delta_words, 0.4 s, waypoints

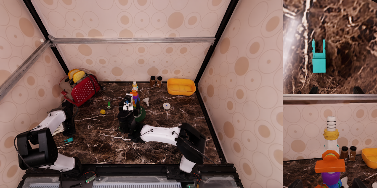R -51 588 451, 14 0 99, 99 0 -14, 62. L -461 815 351, -28 96 -4, -38 -8 92, 40. Camera 878, 1 77 64, 100 -1 0

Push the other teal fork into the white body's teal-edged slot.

R right 0 tipaway 0 open 1 L right 9 down 4 near 19 tipnear 3 cw 1 tipright 3 close 1
